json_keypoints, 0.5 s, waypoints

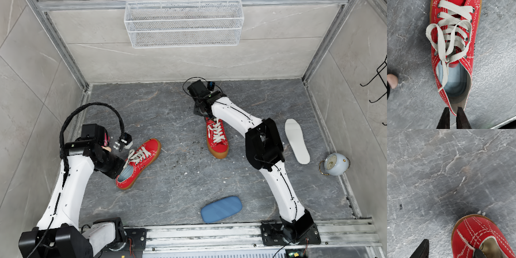R 519 -36 60, 53 -6 -84, -22 -97 -7, 41. L 223 300 128, 21 -13 -97, -54 -84 0, 10. Camera -102 36 900, 53 -1 -85, -3 -100 -1
{"right": {"points": [455.2, -28.5, 161.4, 526.3, -6.0, 62.5, 512.5, -65.6, 58.1]}, "left": {"points": [198.4, 316.1, 244.2, 215.1, 287.6, 127.9, 231.4, 312.8, 127.9]}}

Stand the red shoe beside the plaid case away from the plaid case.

{"right": {"points": [454.5, -28.9, 165.4, 526.1, -5.2, 67.0, 512.1, -65.7, 62.0]}, "left": {"points": [198.6, 316.2, 244.2, 215.2, 287.8, 127.8, 231.2, 312.6, 127.8]}}
